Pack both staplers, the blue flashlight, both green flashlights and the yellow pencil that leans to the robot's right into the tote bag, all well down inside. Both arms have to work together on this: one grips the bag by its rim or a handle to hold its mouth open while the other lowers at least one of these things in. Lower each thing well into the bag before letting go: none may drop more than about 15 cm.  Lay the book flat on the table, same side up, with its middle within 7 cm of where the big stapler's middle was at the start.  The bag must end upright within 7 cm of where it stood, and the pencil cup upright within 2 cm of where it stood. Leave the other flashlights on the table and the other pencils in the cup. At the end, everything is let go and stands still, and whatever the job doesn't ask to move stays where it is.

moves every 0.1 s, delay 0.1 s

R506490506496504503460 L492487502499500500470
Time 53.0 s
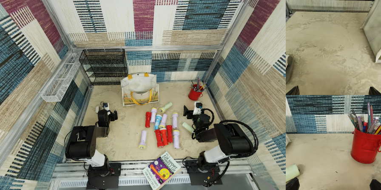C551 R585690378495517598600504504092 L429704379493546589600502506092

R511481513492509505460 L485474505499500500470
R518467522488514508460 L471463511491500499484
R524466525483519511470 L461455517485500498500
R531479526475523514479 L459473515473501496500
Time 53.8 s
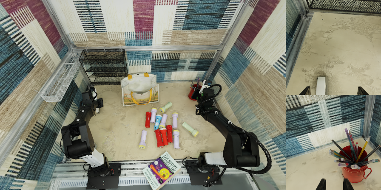C551 R597663398517535592595521475024 L406689392490570570599503512062

R547522528468526516500 L480531480455501491500
R544524525471524514500 L491520476468501494500
R542523523474522513500 L498513476479501496500
R536521518477520511500 L503508476487501497500
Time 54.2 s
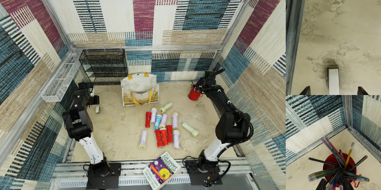C551 R612663414530559575582525448024 L399697392496591541599500511062

R531519515479518510500 L502503485492501499500
R526517508481515509500 L499501492496501500500
R522516503483513507500 L498499495
R514517492486510505500 L497498498
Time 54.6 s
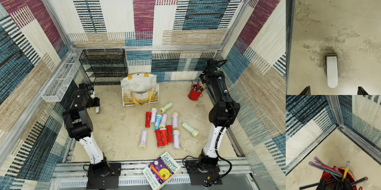C551 R622665425533572561570524433024 L400699388498594533599499510062

R508517486488507503500 L497498500
R503515484490505501500 L498498501
R504509490494504500500
R504506494496503499500
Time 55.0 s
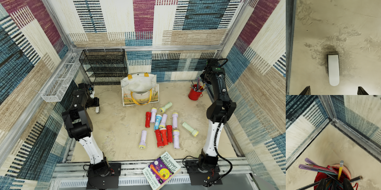C551 R623668423533578553566521428024 L400698387497595532600499510062

R504506496497503499500
R504505498
R503503499
R502501499
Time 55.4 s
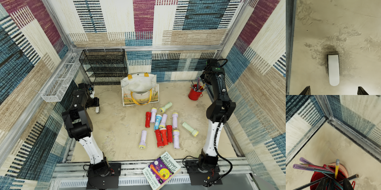C551 R624669422534579550565519426024 L399698387497595532600499510062

hold
hold
hold
R502512504 L500512501500498500500
R505525507 L500524501500497500500
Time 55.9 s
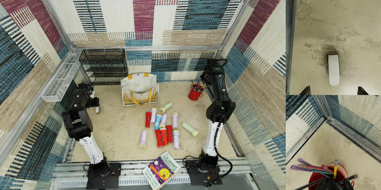C551 R624670422535579550564518426024 L399698387497595533600499510062

R506533510 L500535502500497500500
R507528512 L501542502499497499500
R507519516505499499500 L501541506
R506521517505499500500 L500537508
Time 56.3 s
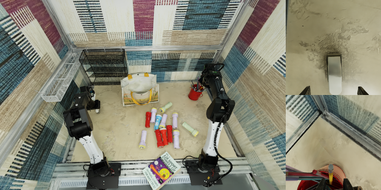C551 R626681423535581547563516424024 L399708387497595531599499511062

R503516513503499500500 L500532508502498500500
R501514509 L501530508
R500509505 L501521506
R500506503 L502513504
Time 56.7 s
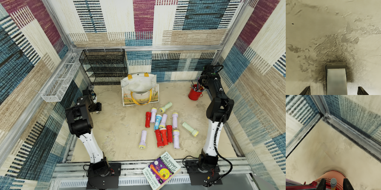C551 R627684426536579549563518425024 L398717388497595531599499512062

R499506502 L502506502
R499506502 L503504500
R499505501 L503505499
R499504501 L503505498
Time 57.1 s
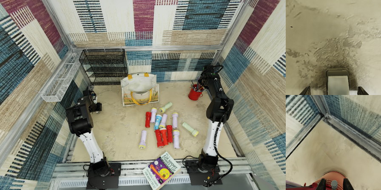C551 R627685427536579550563519425023 L398718389496595532599500512062

R499504501 L503504498
R499503500 L503503499
L502501500
L502500501
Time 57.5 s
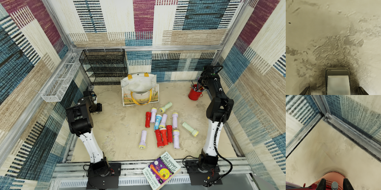C551 R627685427535579550564518425023 L398719389496595532599499513062

hold
hold
hold
hold
R500500500500500500477 L500500500500500500460
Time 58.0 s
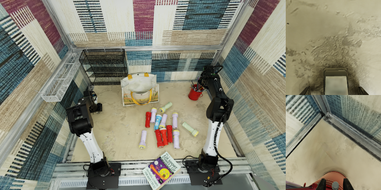C551 R627686427535579550564519426023 L399719389496595532599499513062

R500500500500500500477 L500500500500500500460
R500500500500500500492 L500500500500500500460
L500500500500500500471
L500500500500500500472
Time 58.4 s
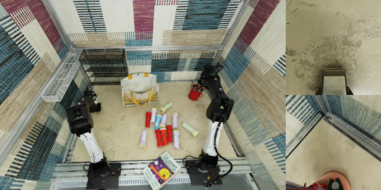C551 R627685427535579550564519426004 L399719389496595532599499513029

L500500500500500500472
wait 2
R503491500501501499497 L500485497
R505481501503501498498 L501469495
R508469500505502497498 L513453493
R511458501507502495498 L524437492501501500490
R511450495510504492497 L546430495504502501490
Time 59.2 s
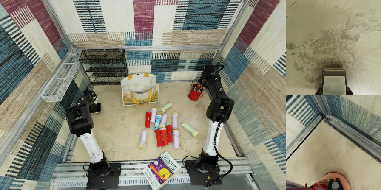C551 R628683427535578551564520426004 L401717387497596529599499513029

R510444490513505490498 L563432496504503501490
R506436481518507487497 L568435491505503501490
R503423478525508483497 L563435487505503500490
R501415476529509481498 L545425482508502500490
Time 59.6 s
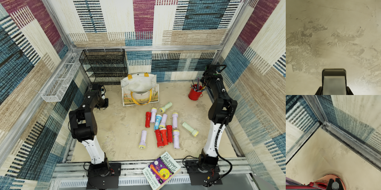C551 R630678423542574553562519424004 L422699386499595532600499505029

R499412479532510480498 L533414480512503501490
R493416476533509480498 L526406480515504501490
R489422469532510481498 L526405480516506501490
R482425464531508482497 L537414492517510500490
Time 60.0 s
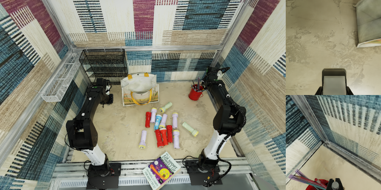C551 R629662414557553563561525425004 L434676383501590543600499499029

R478422462531506482497 L546425501517512499490
R462422468529494485497 L555445518516512498490
R448424473526484487497 L560459531516512498490
R433428481522471489498 L561473545515511497490
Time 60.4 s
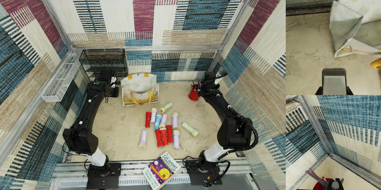C551 R620648403562530573567529432004 L451655385510581557599499484029

R422432487518462490498 L561481555516510497490
R415438491514456491498 L561480559518510496490
R409443492511453491498 L562473560520510495490
R407449491510451491498 L560474559520510495490
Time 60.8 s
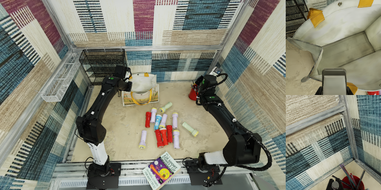C551 R597632399535514593588530463004 L473655399520576562596499471029

R406452489509451491498 L558480557519510495490
R419455488508458492498 L543503545511508498490
R432455486508465494498 L531522535504506501490
R456463487508477496498 L519535525499505503490
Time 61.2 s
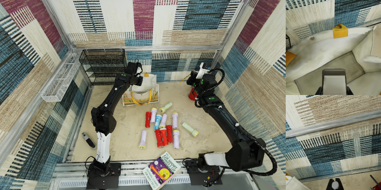C551 R572624399493509599597524504004 L491657415528569567593499462029

R474473489506486498498 L514540520497505504490
R486481491504492499498 L510540514497506505490
R490481491504494500498 L509539512497507506490
R492479492505496501498 L507538509498508507490
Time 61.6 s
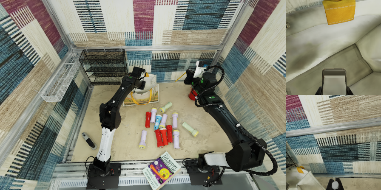C551 R565621398480508598596521517004 L494676419525577559592501460029

R493478492505496501498 L506542508497510508490
R495479492505497501498 L504538507498510508490
R496484493504498501498 L503537506498509508490
R498490494 L503521506500507505490
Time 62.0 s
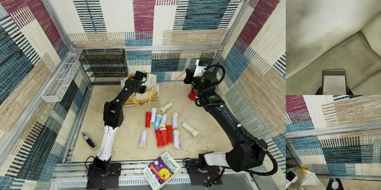C551 R563618397477506597595521521004 L495691420522583551588505454029

R499494497 L503507505502505502490
R501498500 L503497505503504500490
L503492505504503500490
L503493505504503500490
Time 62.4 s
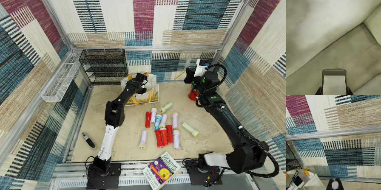C551 R563615396476504597595521522004 L495697420521585548587507451029

L503492505504502500490
L503493504503502499490
L502494503
L501495502
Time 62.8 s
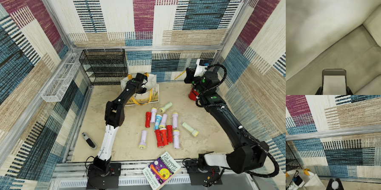C551 R563615396476504597595521522004 L495696421521584550586508449029

L501495501
L501496501
L501496500
L501496500
L500496500
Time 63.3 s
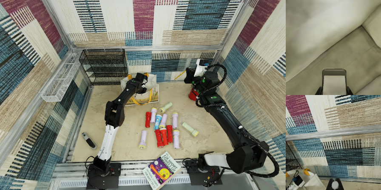C551 R563615396476504597595521522004 L495696421522584550585508449029

L500496501
L500497501
L500496501
L499497500
L499498500
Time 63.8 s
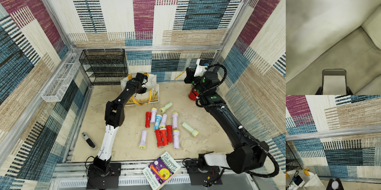C551 R563615396476504597595521522004 L496695421523583550585508449029

hold
hold
L499499500500500500538
L499499500500500500538
L500499500500500500531
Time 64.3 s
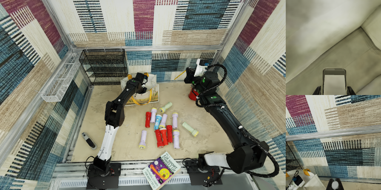C551 R563615396476504597595521522004 L496695421523583550585508449049

L500499499
hold
hold
hold
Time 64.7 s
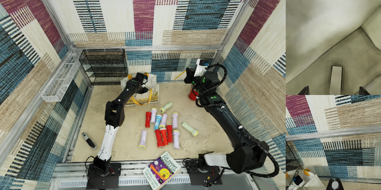C551 R563615396476504597595521522004 L496695421523583551585508449065

L499483498502498498500
L498466497505497496500
L497442496508495492500
L496424494510493490500
L494418490510492489500
L492421487509492489500
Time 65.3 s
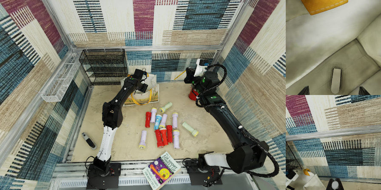C551 R563615396476504597595521522004 L496679421526577558588507452065

R483501502500497499498 L481435470504492492500
R466502505500494499498 L472447455499492495500
R441502509500489499498 L459465439493492499500
R426498511502487499498 L451477433489492502500
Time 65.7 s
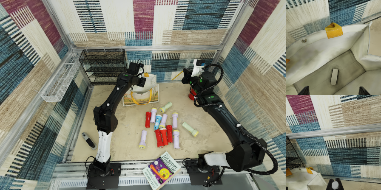C551 R556617397472505596594521527004 L491655412529569566590503457065

R421494512503486499498 L442501434485490503500
R421493511504486499498 L438520437482488504500
R423493512504487498498 L435539441479485505500
R423495512503487498498 L435547445479484504500
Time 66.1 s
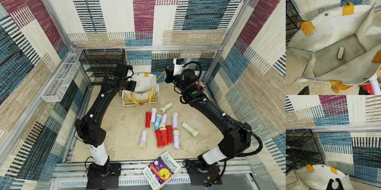C551 R528620401454506589588521544004 L473649392522575562594501466066

R430505516499489495498 L435549447479483504500
R437516520496490493498 L435547447480483503500
R450533524490493489498 L437544446481481502500
R459548527485495485498 L439543444481480500500
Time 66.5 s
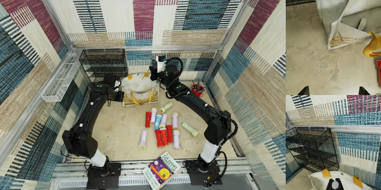C551 R505621408444507583582518554004 L451661376509586550599499483066

R467559525481497483498 L442545441480477498500
R470566522479497482498 L444546440480474496500
R477568514479497483498 L447548438479470494500
R482567509480497483498 L449548437479467493500
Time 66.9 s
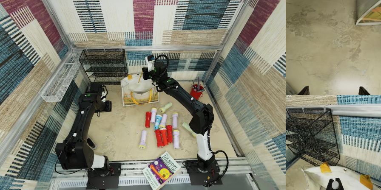C551 R495635419444525579583517553004 L430673359499593537600497509066

R489566502482498485498 L451547436479466492500
R491563499484498486498 L452547435479465491500
R493562497484498487498 L454546435480466491500
R493559498486498488498 L456545436480467490500
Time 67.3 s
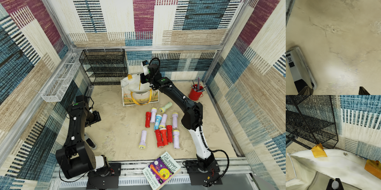C551 R492653422448545573584515552004 L411686341495598519589496545066

R494554497487498490498 L467538446483473491500
R496551496488498490498 L476533457485479492500
R496534495492498493498 L491525472488489493500
R497519494495498495498 L499517482491495495500
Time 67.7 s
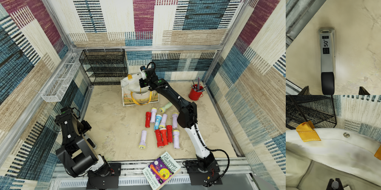C551 R491669423452557566585514550004 L398695326498600506572497570066

R497508494497498497498 L503512488493498496500
R497504495498498498498 L505511489493498496500
R497503495 L505511488493498496500
R497506495498498498498 L505511488493499496500
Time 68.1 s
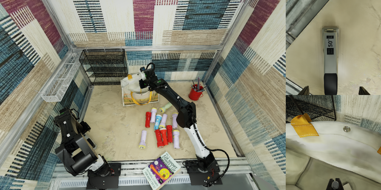C551 R491671423452559565586514550004 L397696326498600505570497571066

R497507495498498498498 L505510489494499497500
R496506496 L503506492495499498500
R497504498 L502503495497499499500
R499501499 L501501496
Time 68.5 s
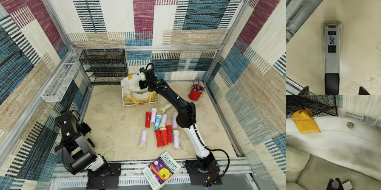C551 R490672422452561564585513551004 L398698324501600501570498571066

L501500497
R501498501 L501500498
R501498501
R501498501
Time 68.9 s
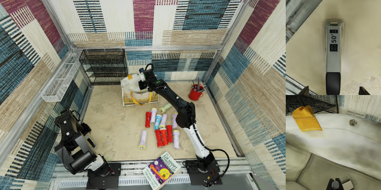C551 R490673421452561563585513551004 L398699323501600500569499572066

R501498501
R501498501
R501498501
R501498501
R501498501
R501498501
R501498501
R501498501
R501498501
R501498501
R501498501
R500498500500501500540 L499511501
R500498500500500500540 L498523501
R506488491500500499540 L496533502
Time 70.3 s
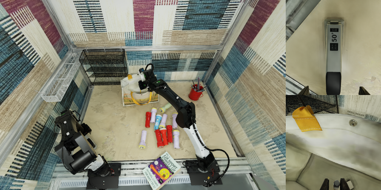C551 R490673422452561563585513551028 L399700322502600499569499572066

R512479481499499497519 L494535505
R521468468498498494512 L492534509503501503500
R528452460498497494500 L491532510504501504500
R537445452498497493500 L491529511504501504500
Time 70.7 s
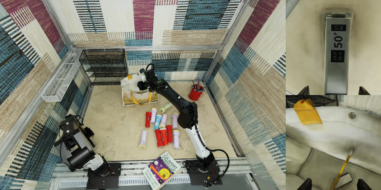C551 R493670417454564561585512552059 L400712320504600496569500572066

R543451447497497491500 L491527511504501504500
R551466444494497488500 L491517511504501504500
R555478443492498487500 L492509510504501503500
R549490452492498487500 L493502509503501503500
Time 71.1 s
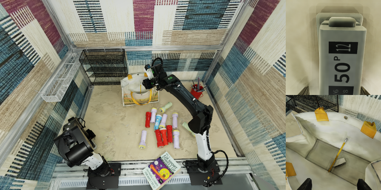C551 R503652402455566560583507555060 L400719321503600497569500572066

R544497461492499489500 L495501507502501502500
R528503476494499492500 L496501505
R517509484495500493500 L496501505
R509510490496500495500 L497500504
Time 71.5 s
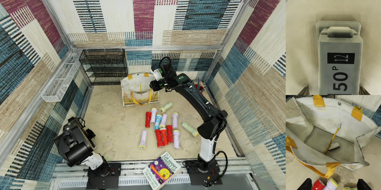C551 R514647392459572557583504555060 L399720322502600499569500572066

R507509492496500496500 L498499504
R507505493497500497500 L498499503
R506504493498500497500 L498499502
R505503494 L498499502
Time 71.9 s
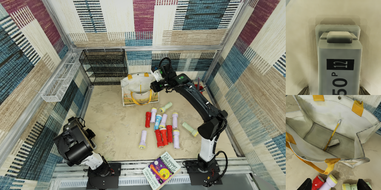C551 R515649391461574555583503556060 L398720322502600499569499572066

R504501496 L499499501
R503497498 L499498501
R502496499 L499498501
R501497500 L499499501
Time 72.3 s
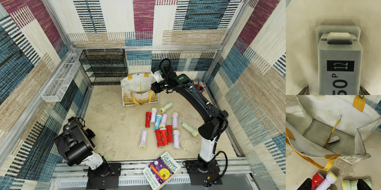C551 R516650390461575553583503556060 L398720322501600499569500572066

hold
hold
hold
hold
R514508494497502499500 L500500500500501500460
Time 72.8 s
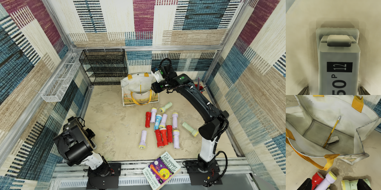C551 R516649390462575554583502556060 L398720323501600500569500572066

R528516487494505497500 L500500500500501500460
R545530482487514498500 L500500500500500500460
R555538482483523499500 L500500499500500500465
R549547488478534503500 L500485499500500500465
